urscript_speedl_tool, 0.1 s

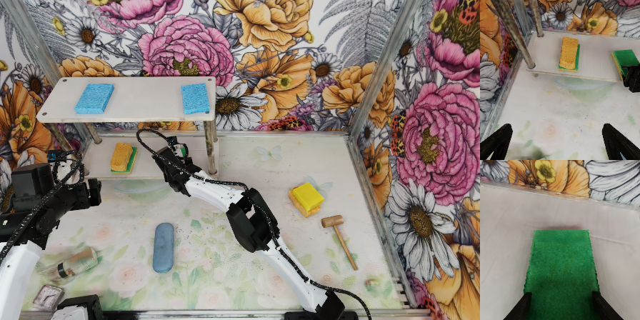R -211 794 642, -18 59 79, 97 -2 23, 54. L -416 623 422, -12 61 78, 99 0 14, 93. Camera 880, 1 77 64, 100 -1 0

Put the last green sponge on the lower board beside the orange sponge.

speedl(in_tool([-0.005, -0.001, 0.004, 0.00, 0.00, 0.00]), a=5) # right
rq_move(135) # right
speedl(in_tool([0.001, -0.001, 0.004, 0.01, -0.04, -0.02]), a=5) # left
rq_move(0) # left
